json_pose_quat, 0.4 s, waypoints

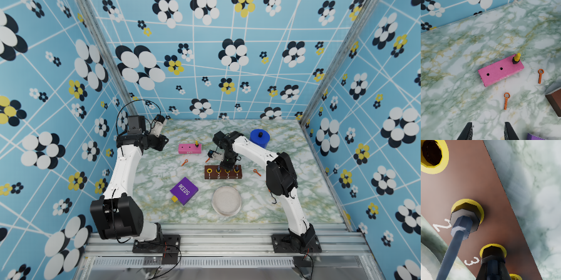R 346 -26 64, 0 0 -100, 91 -42 0, 11. L 398 288 247, 64 -30 -71, -43 -90 0, 29. Camera -116 65 884, 62 0 -78, 0 -100 -1
{"right": {"position": [0.346, -0.026, 0.064], "rotation": [0.002, 0.842, 0.539, 0.000], "gripper": 0.011}, "left": {"position": [0.398, 0.288, 0.247], "rotation": [0.086, 0.901, -0.202, 0.373], "gripper": 0.029}}

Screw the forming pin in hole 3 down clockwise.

{"right": {"position": [0.346, -0.026, 0.062], "rotation": [0.002, 0.914, 0.405, 0.000], "gripper": 0.008}, "left": {"gripper": 0.030}}
